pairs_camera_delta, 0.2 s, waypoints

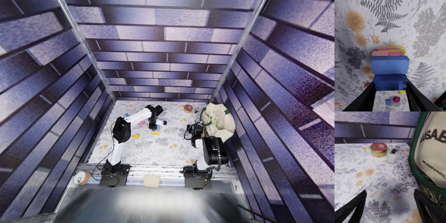R 255 132 946, 19 -42 89, 98 11 -15, 94. L -123 143 924, -3 63 77, -1 77 -63, 58. Camera 894, 2 -63 -78

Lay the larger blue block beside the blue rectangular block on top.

R: position x=+0 y=+0 z=+0 rotation rx=+0.0 ry=+0.0 rz=+0.1 | L: position x=+3 y=+0 z=+2 rotation rx=+0.3 ry=+0.1 rz=-0.3 grip=-41
